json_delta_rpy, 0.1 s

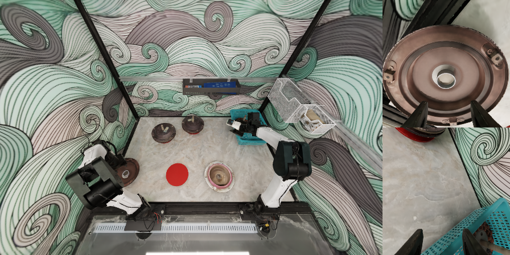R 504 -251 136, 63 38 -68, 77 -40 49, 46. L 217 495 84, 2 0 -100, 68 -73 2, 55. Camera -55 60 795, 65 0 -76, 0 -100 0

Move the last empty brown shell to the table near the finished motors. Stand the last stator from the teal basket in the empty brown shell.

{"right": {"position": {"x": 3.9, "y": -10.7, "z": 2.4}, "rotation": {"roll": 0.9, "pitch": 1.4, "yaw": -3.3}}, "left": {"position": {"x": 0.2, "y": 0.3, "z": -0.3}}}
